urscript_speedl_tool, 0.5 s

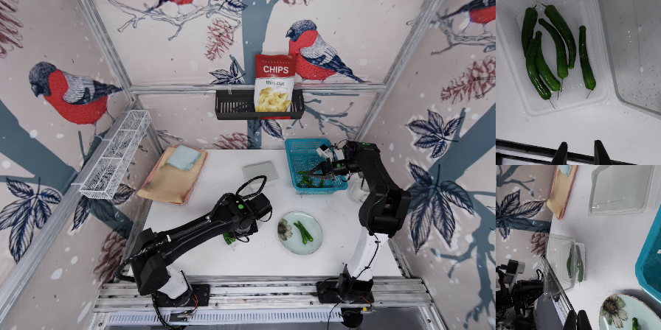R 263 673 510, -89 45 8, 46 86 23, 0. L -24 747 298, -2 97 22, 98 -3 22, 21. Camera 898, 0 77 64, 100 0 0

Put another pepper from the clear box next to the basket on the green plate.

speedl(in_tool([0.000, 0.000, 0.000, 0.00, 0.00, 0.00]), a=5) # right
rq_move(255) # right
speedl(in_tool([0.022, -0.037, 0.033, 0.02, 0.00, 0.02]), a=5) # left
rq_move(197) # left
